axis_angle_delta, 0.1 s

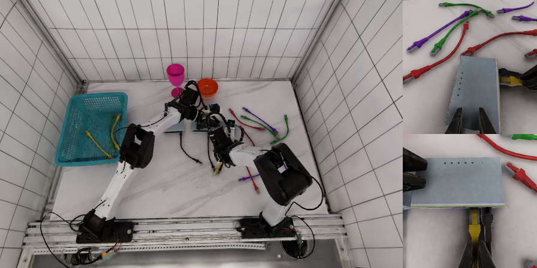R 360 -179 22, 62 -17 -76, -24 -97 2, 5. L 453 -138 37, -10 -86 -51, -99 12 -1, 16. Camera -81 -39 915, 48 -2 -88, -3 -100 1

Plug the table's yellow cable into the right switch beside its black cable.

right position: 0.2 0.1 0.2; rotation: 0.14 -0.88 0.45 0.4; gripper: 0.0
left position: -0.1 0.3 -1.1; rotation: 0.94 0.23 0.24 2.1; gripper: 1.7
